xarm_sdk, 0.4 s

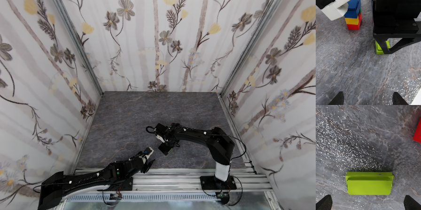R 201 -18 42, 0 1 -100, 71 -70 0, 87. L 136 102 61, 58 -60 -54, -72 -69 0, 60. Camera -125 67 899, 63 -2 -77, -1 -100 1
right.set_servo_cartesian([200.8, -18.0, 42.4, -179.7, -0.2, 45.4])
right.set_gripper_position(776)
left.set_servo_cartesian([136.4, 102.4, 60.6, -179.6, -57.2, -46.5])
left.set_gripper_position(535)

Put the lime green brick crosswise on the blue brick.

right.set_servo_cartesian([203.8, -17.1, 19.6, -180.0, 0.7, 45.4])
right.set_gripper_position(780)
left.set_servo_cartesian([136.4, 102.3, 60.7, -179.6, -57.3, -46.5])
left.set_gripper_position(541)
